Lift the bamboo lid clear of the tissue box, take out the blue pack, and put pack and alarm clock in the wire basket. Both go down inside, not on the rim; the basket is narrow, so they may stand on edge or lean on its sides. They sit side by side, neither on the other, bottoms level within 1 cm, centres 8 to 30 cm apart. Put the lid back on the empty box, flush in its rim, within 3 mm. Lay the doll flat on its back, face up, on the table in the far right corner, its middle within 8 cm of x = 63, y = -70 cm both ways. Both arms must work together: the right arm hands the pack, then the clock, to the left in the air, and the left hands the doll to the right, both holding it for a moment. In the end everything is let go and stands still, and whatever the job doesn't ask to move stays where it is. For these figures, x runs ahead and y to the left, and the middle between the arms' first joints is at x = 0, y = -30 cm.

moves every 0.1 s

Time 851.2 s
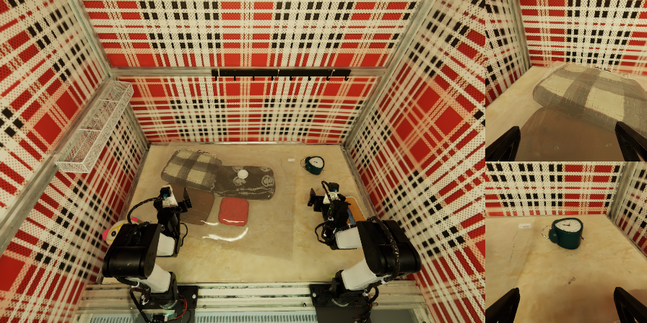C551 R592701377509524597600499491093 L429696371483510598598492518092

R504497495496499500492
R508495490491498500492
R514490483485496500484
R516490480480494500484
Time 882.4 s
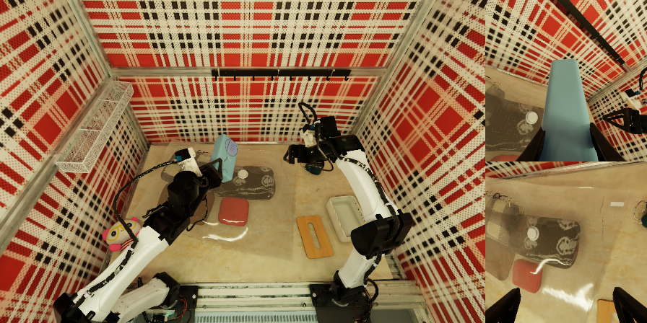C551 R554661386464581546593533515091 L479635362532514594574434484038

R518514515505486494500 L472488496502500513490
R517514515505485494500 L474485495502501513490
R518513516506483494500 L473487495501501514490
R522515520507482493500 L465486497501500516490
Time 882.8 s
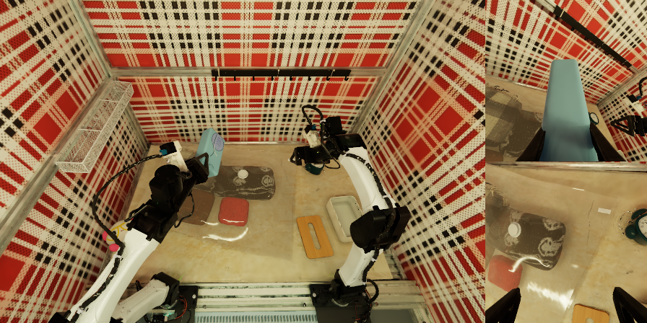C551 R562667391466583544593525526091 L468628362528514595580443485038

R518510517506486495500 L475489496501500513490
R517507518507485495500 L477488494501502513490
R518505519509484494500 L475488494501502514490
R522507522509482493500 L466485496501500515490
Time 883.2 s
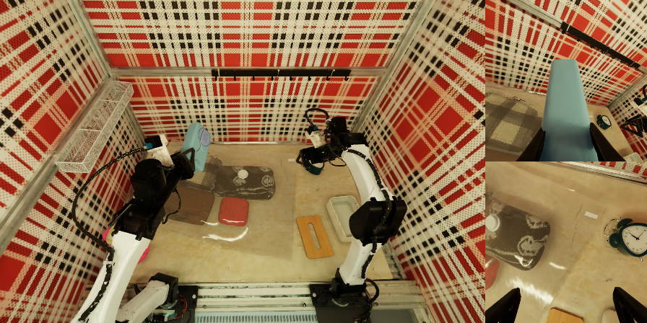C551 R570673396468584543592516537091 L457622362524513596586452486038

R518507517507486495500 L476489496501501512490
R518507518507485495500 L480490496501503512490
R518508518507484495500 L478491498500503513490
R523510522508483494500 L469487500500501514490
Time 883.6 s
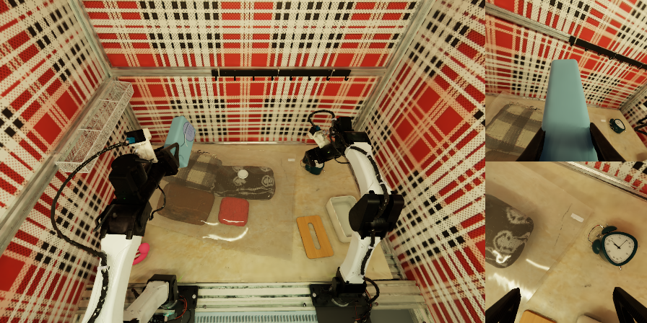C551 R578677401470585543588507547091 L446616362519512597591461487038

R518508516506486495500 L480491500500502511490
R518509516506485495500 L481493500500503511490
R518508518507484494500 L478495502499503512490
R524510521507483493500 L467490504500501513490
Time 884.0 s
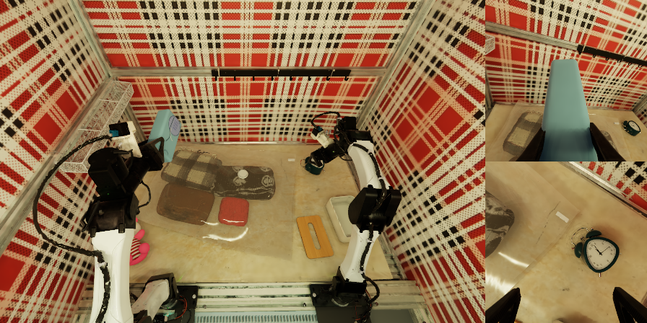C551 R586681407472586543582498557091 L436610362516510598595471488038

R519509514505487496500 L478493503500502511490
R519512512505486495500 L481494503500504510490
R519512512505485495500 L479494504500504511490
R524514517506483493500 L467490506500501512490
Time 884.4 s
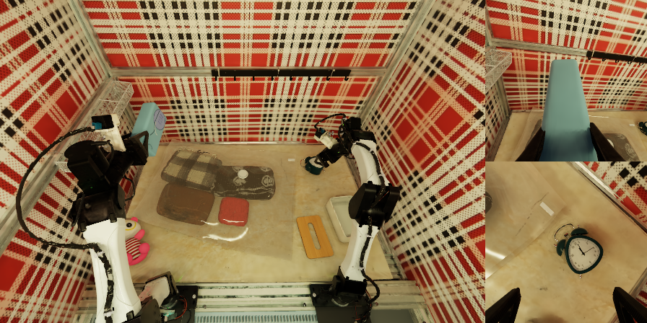C551 R594686412474586543575490565091 L426606364513509599597481489038

R519511514505487496500 L477495505500501509490
R519514509504486496500 L479496505500503509490
R517515506505485495500 L477496506500503509490
R519515508506485495500 L470491507501501510490
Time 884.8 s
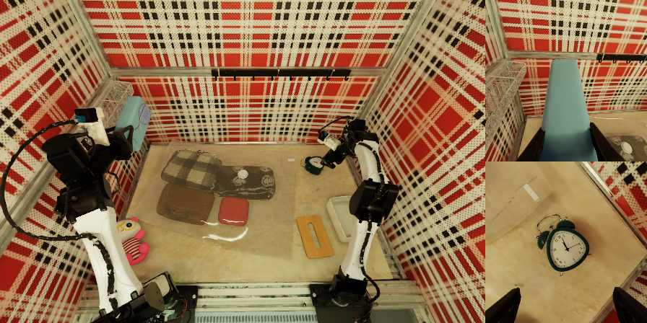C551 R602691415477587543567482572091 L416602366510507599599489490038

R516514507505488496500 L476495507500501508490
R512518506503489498500 L484498505500502507490
R507519505502490499500 L488498504500503506490
R505519505502490499500 L487498503500502506490
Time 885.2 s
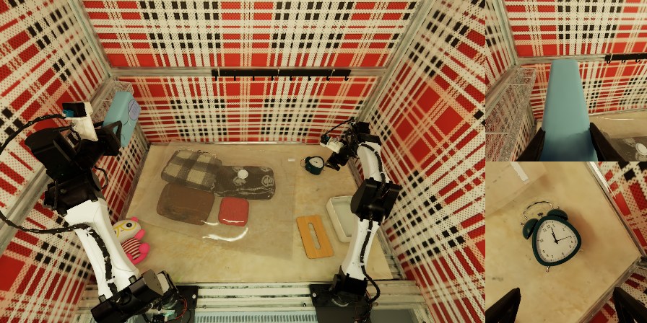C551 R608696416478587544559477577091 L409599367510507599599496491038

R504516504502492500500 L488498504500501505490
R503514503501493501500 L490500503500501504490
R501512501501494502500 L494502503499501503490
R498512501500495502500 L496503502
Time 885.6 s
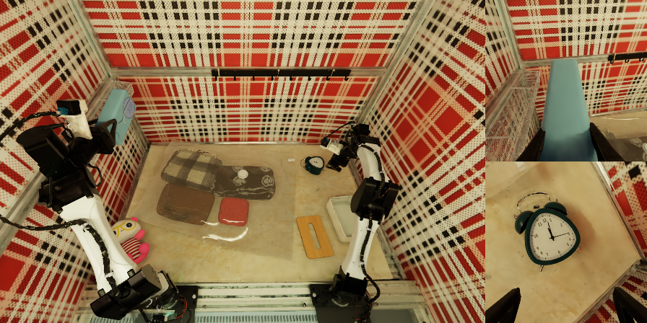C551 R610699417479588543555474579091 L406598368510506599600499490038

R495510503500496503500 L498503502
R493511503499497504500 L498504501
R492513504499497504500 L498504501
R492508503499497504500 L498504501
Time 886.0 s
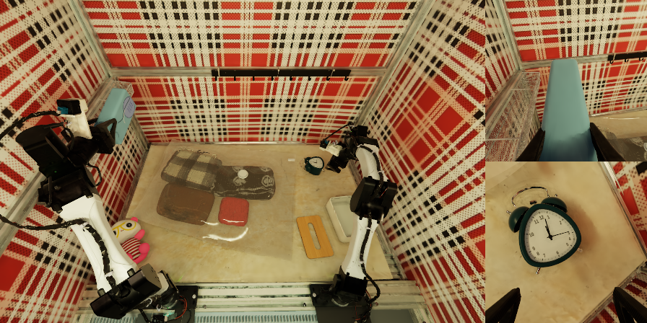C551 R610703418478588542555476580091 L406598368510506599599500490038

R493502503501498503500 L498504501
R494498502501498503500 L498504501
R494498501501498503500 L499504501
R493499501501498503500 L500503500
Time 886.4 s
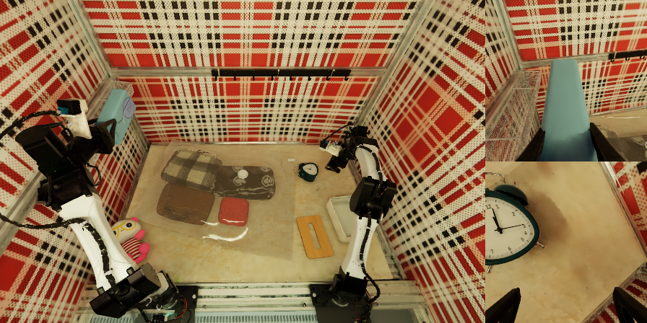C551 R610704418478588542555476580091 L406599368510507599599501490038

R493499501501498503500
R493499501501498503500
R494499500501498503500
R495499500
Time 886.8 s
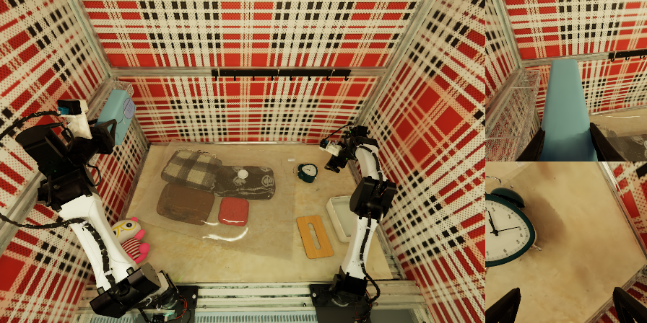C551 R609703418476587542555476580091 L406599368510507599599500490038

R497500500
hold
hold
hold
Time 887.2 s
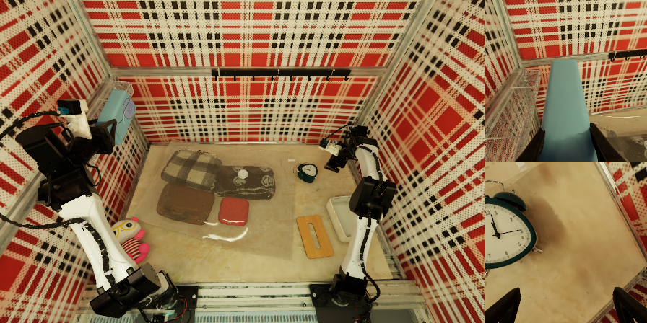C551 R608703419475587543554476581091 L406599368510507599599500490038

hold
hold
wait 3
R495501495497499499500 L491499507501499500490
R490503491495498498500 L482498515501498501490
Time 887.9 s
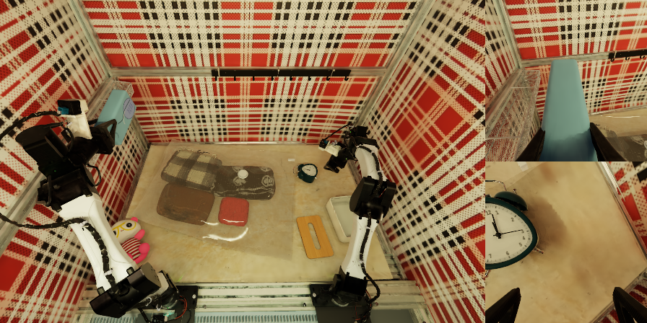C551 R607703418474587542554477581091 L405599369510507599599500490038

R484505486492497498500 L470496524502496501490
R482506481489497497500 L462494530502495502490
R486505481490498497500 L466493525503495503490
R488505480489498496500 L467490524504494504490
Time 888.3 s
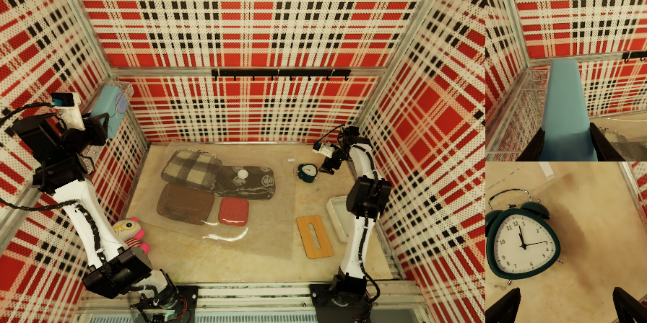C551 R600705415473590534549483585091 L396601377507509599600499493038

R489504479489498495500 L467488523504494505490
R489504479489498495500 L467486523505494505490
R489503480490498495500 L463491525504493505490
R491502482491498496500 L461498527503493504490
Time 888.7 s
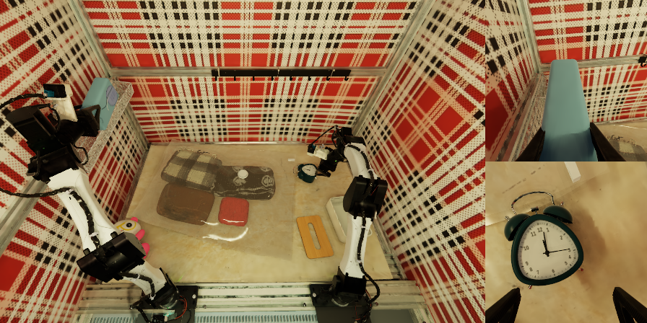C551 R595707411474593526546488588091 L387599385503506600600502497038

R497500485493500496500 L469498521502494504490
R501499488495501497500 L473506518501495503490
R504498492496501497500 L477511514499495503490
R505498493497501497500 L482518512497496503490
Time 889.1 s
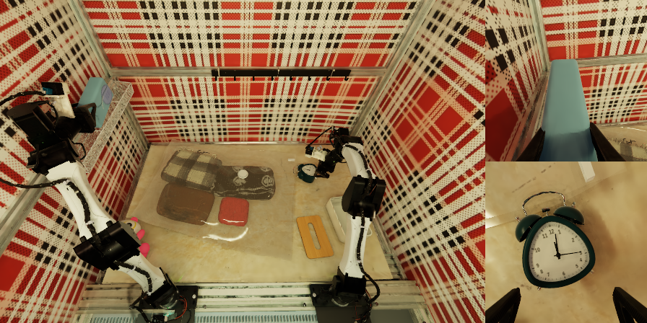C551 R593708409475594522545491589091 L380602391500508600600502500038

R505497494498501498500 L485523511495496503490
R505496495498501498500 L489520508495497503490
R504496496 L492524508494498502490
R503496497 L493527509492498500490
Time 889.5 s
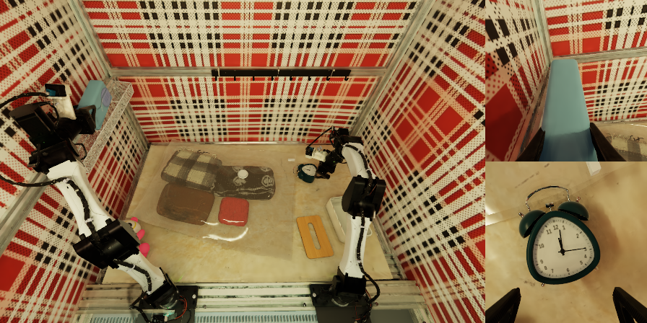C551 R594708407476595520545493589091 L378605392498511599600506502038

R503496500 L493530510491498499490
R502497501 L494526509492498499490
R501497501 L495522508493499499490
R500498501 L497518507494499500490
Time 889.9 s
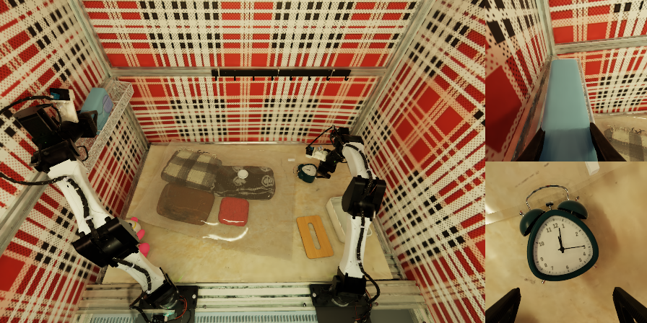C551 R594707407477595520545492589091 L376611392496518598600504504038

L498516507495499500490
L499513507496499501490
L500512508496500501490
L499513508495500500490
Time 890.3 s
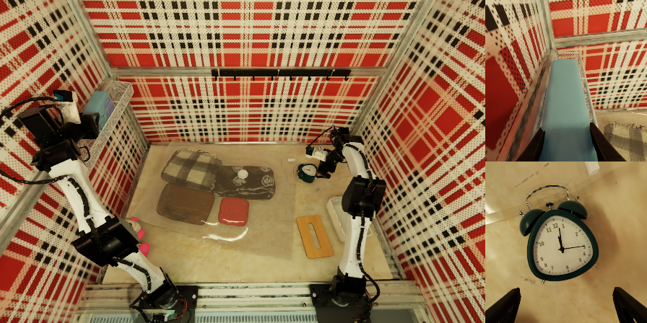C551 R594707407477595520545492589091 L376614393495521598600505504038

L499512507496500500490
L499509506
L500506505
L500505505
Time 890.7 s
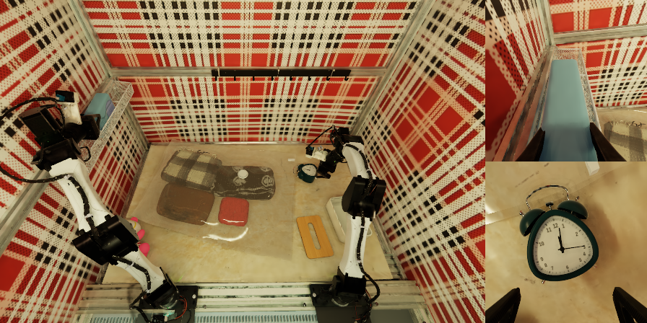C551 R594707407477595520545492589091 L375615393495523597600505504038

L500505505499500501524
L499505504499500500524
L499504504499500500517
L498504503
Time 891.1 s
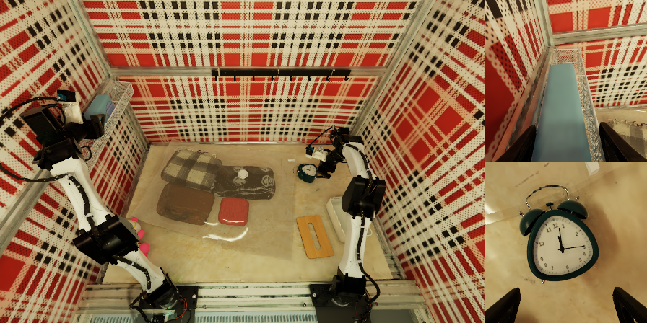C551 R594707407477595520545492589091 L376615394495523597600506504061

L498504502
L499504501
L499503500
L500502500
L500502500
L500502500
hold
hold
L500502499
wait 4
L500502500
hold
hold
R499504501 L501495498502500500500
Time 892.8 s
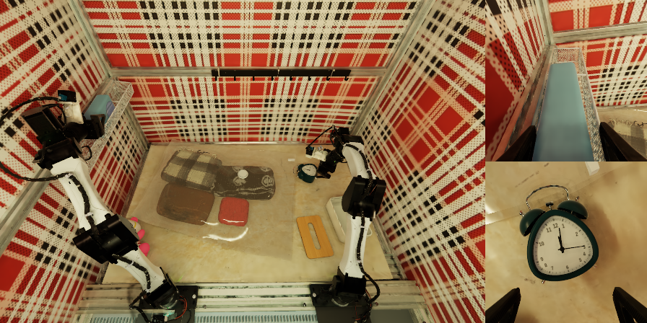C551 R594707407477595520545492589091 L375616395495524597600505504061

R498508501499500500500 L501488496504500500500
R496514502497501500500 L502478489506501500500
R495519503496501500500 L505467482509501500500
R492524505496501500500 L509460471510501500500
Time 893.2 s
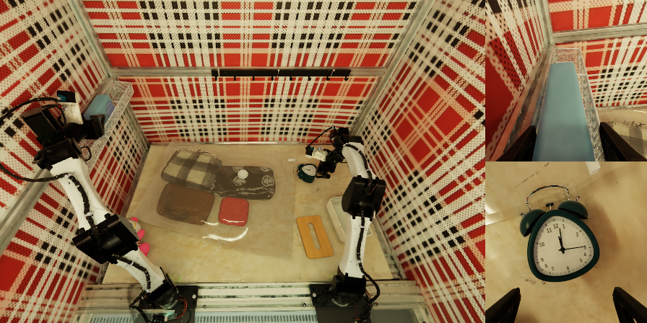C551 R594708407476595520545493589091 L375616394496523597600504503061

R490529506495501500500 L514453461511501501500
R489532507494501500500 L527454458510501500500
R490530508495501500500 L537460461509501498500
R493524506496501499500 L534471471507501498500
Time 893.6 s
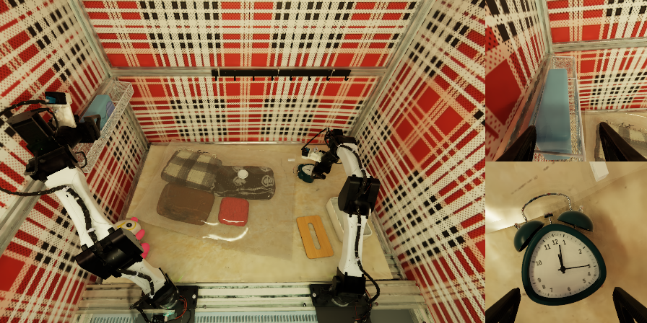C551 R591713409476595517545495589091 L381607382495518598600501505061

R494521504497501499500 L536481479504501496506
R494519505497501499500 L538490485503500494506
R494521505497501499500 L543497486501499492500
R495521504497501499500 L531494487502498494500
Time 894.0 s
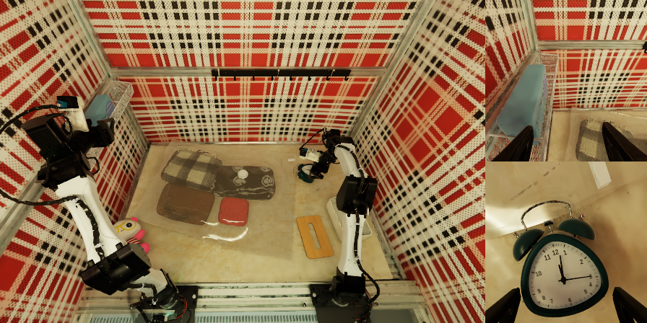C551 R589714410475595517545496589091 L394608379499519598600494502067

R496521503497501499500 L529490484503497495500
R497520503497501499500 L531494484502497494500
R497521503497501499500 L537500483501496492500
R497521502497501499500 L530496486502497494500
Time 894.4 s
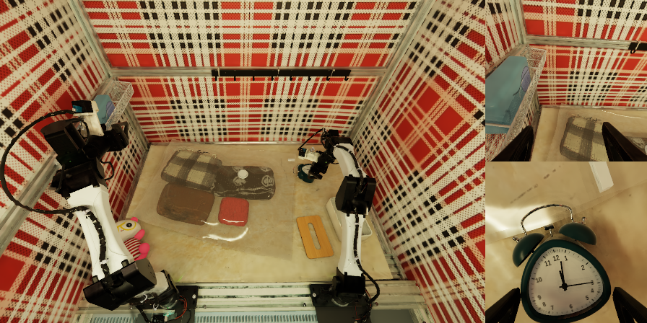C551 R588715410475595517545496589091 L406610376501520598599488502067

R497519502497501499500 L528498485503496493500
R498518502497501499500 L527502485504495492500
R499519501496501499500 L532509484504495490500
R500519501496501499500 L524498487506496493500
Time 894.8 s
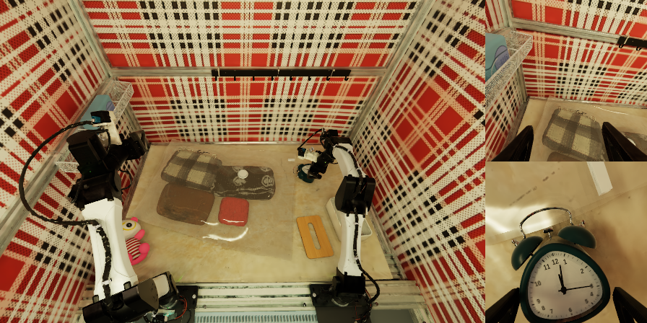C551 R587715411475595517546496589091 L418616372502523597598479502067

R500518501497501499492 L520494486508494493506
R500515499497501499492 L521496487509494492506
R500509499498500499484 L528506486509494490500
R500507499498500499484 L521499489509495492500
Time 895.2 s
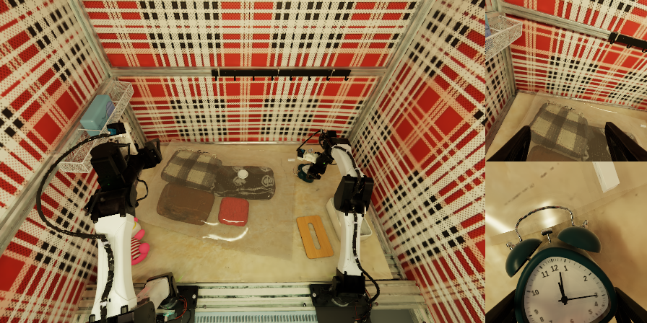C551 R587718411475596516546497589086 L428622368503522598596472503072

R500507499498500499492 L517496489510494492500
R501507499499500499492 L518496489511493491500
R501507498499500499492 L525504487510494489500
R501507498 L519498488509494491500
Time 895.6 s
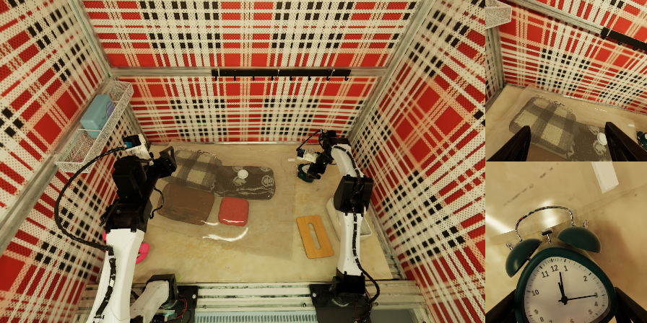C551 R587718411475596516546497589086 L438629365504519598593464503072

R501507498 L515495489510492490500
R501507498 L516497489511492489500
R500507498 L523505487510493488500
R500507498 L515499489509493489500
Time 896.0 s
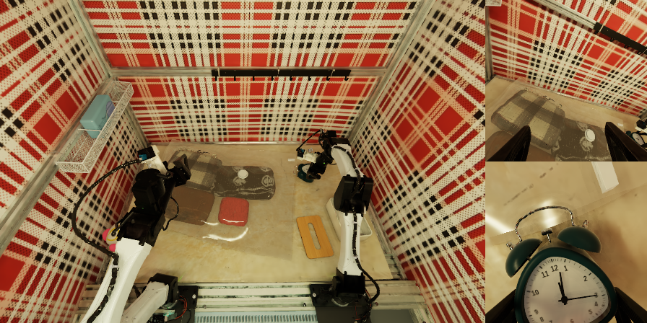C551 R587718411475596516546497589086 L449635362505517598590457503072

R501501496 L512496490510491488500
R501496494 L514497490511491487500
R501491492 L521505487510492486500
R501490491 L513500490509492488500
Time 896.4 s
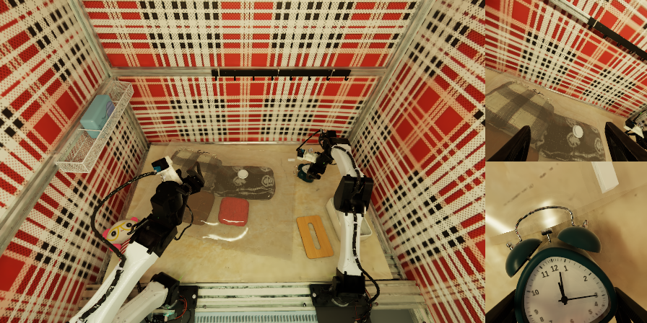C551 R587718411476596516546497589086 L459641359505513599587450502072

R501481488 L510498491509491487505
R501471484 L512498490510490485505
R501462479 L521505488509492484500
R500461480 L514503491508492487500
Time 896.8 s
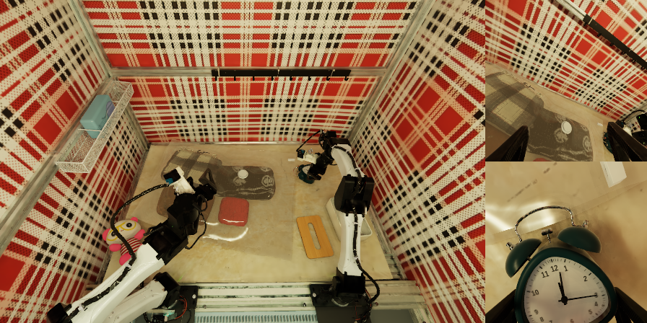C551 R587717408477596513547499588086 L468646355504509599582443502076

R498452478500500500490 L511503493508491486500
R495442480503501501490 L514503492508491485500
R493433479504501502490 L522509490508493484500
R493436483506501503490 L516505492507493486500
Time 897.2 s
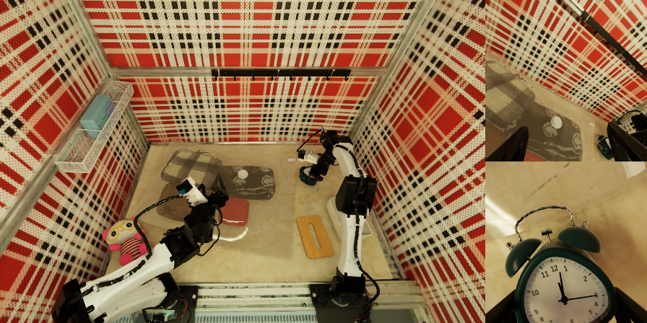C551 R587712403478597509547502588086 L477652353502505600577437501076

R487439484506503504490 L513504493507492485500
R480443483505505506490 L516503491507493483500
R474445480503507507490 L522509489507493482500
R477449483504506507490 L517508491506495485500
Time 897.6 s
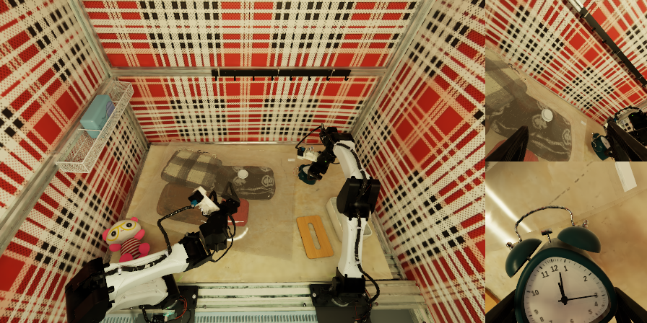C551 R582704399478597509551503586086 L486658350501502600571430501076

R471450483503509509490 L514506494506494485500
R465452482503512510490 L515504494506494483500
R456451481502514512490 L522508493506494483500
R464454485503510511490 L516505494505496486500
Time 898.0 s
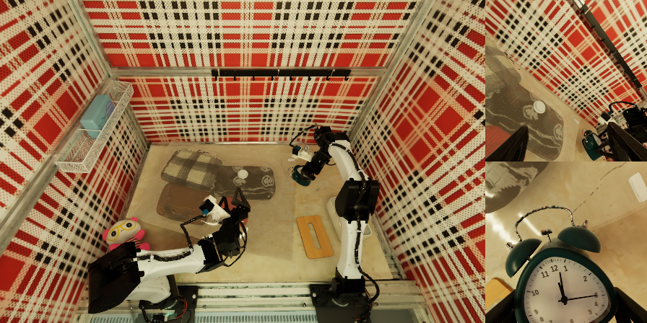C551 R573700395475597508559509580086 L494663348498498600565424500076

R464453488504511512490 L509500500505496487500
R464454486503514513490 L506495504505496487500
R459453483503516513490 L511499506504496489500
R465454487505512512490 L511498505503498492500
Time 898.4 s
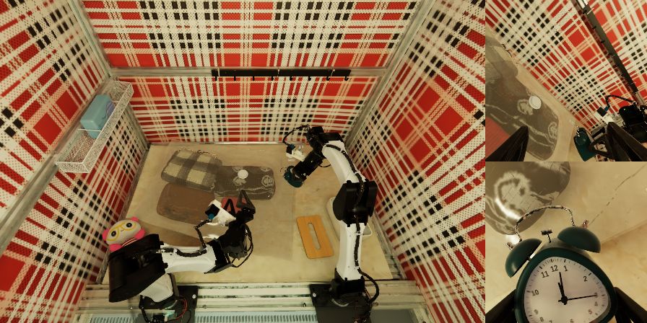C551 R563697390472596507568515571086 L498667348495496600559419500076

R461452489505512513490 L507490508503498492500
R461452490505514514490 L503485511503498493500
R457452488504516514490 L503487513502499495500
R466454489505512513490 L502492512501499496500
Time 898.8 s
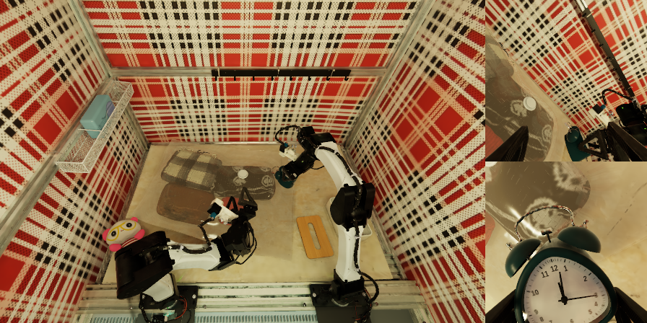C551 R552693387468594508576521562086 L499665350493495600555417499076

R463453489505512514490 L502494508
R463453489505514514490 L503495506
R458452488504516515490 L504496505
R465453490506512514490 L503496505
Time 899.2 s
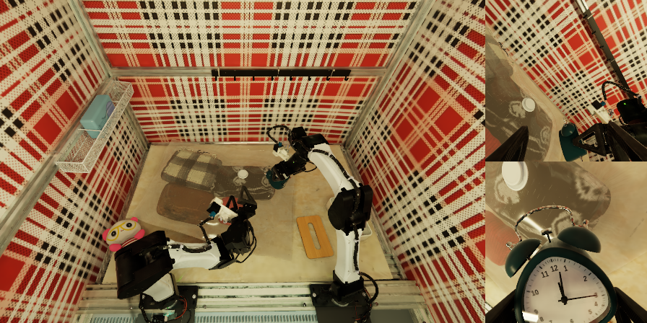C551 R541690383464593509582526551086 L499664351493495600554416499076

R463452490506512515490 L503495505
R464451490505514515490 L503496503
R459450489505516516490 L502498502
R466452491506512514490
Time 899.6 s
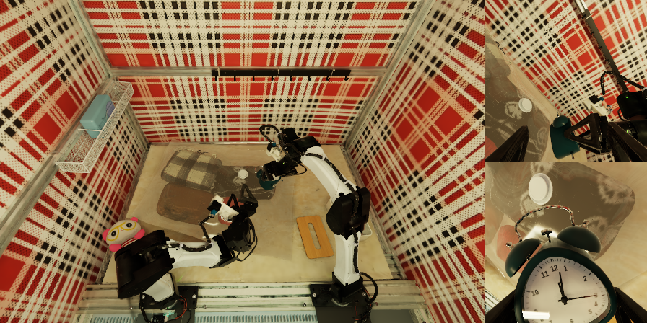C551 R530687380461591512586532539086 L499663352494494600553415499076

R465451491506512515490
R465450492505514515490
R460448491505515516490
R467449493507512515490
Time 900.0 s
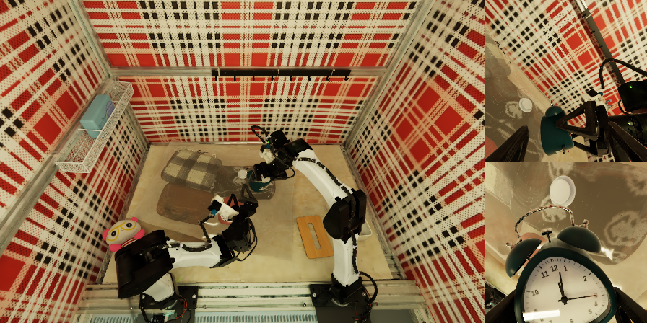C551 R519685376457590512588538527086 L499663352494494600553416499076

R467446494508512515490
R471443497508513515490
R472444498509513515490
R473443498509511515490
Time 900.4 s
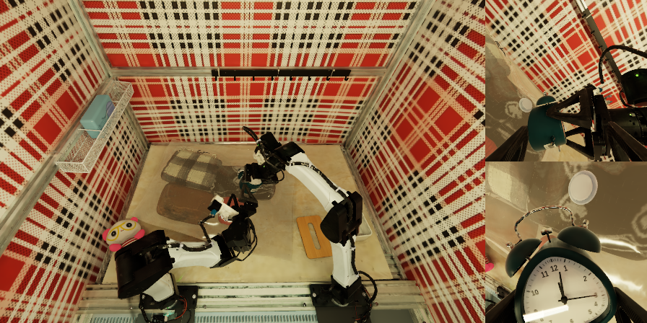C551 R510683372455588514589543515086 L499663352494494600553415499076

R478445500510509514490
R483445502511508513490
R486446504511507513490
R487447504511506512490
